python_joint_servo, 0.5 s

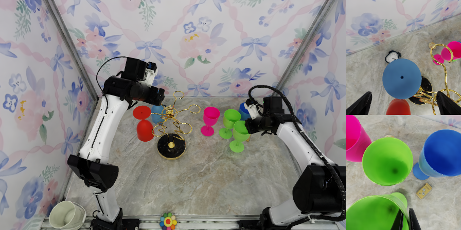R joints -1 90 75 -41 -10 -17, 408 -286 181, 54 16 -82, 31 -95 2, 10. L joints -17 107 129 -68 4 4, 443 155 349, 62 -28 -73, -40 -91 1, 92. Camera -110 62 902, 62 1 -78, 1 -100 -1
right.servo_j([-0.019, 1.572, 1.308, -0.709, -0.172, -0.300])
right.gripper.move(0.010)
left.servo_j([-0.302, 1.861, 2.250, -1.194, 0.072, 0.075])
left.gripper.move(0.092)

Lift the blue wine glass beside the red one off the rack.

right.servo_j([-0.022, 1.567, 1.281, -0.696, -0.209, -0.304])
right.gripper.move(0.000)
left.servo_j([-0.305, 1.885, 2.259, -1.197, 0.056, 0.062])
left.gripper.move(0.093)
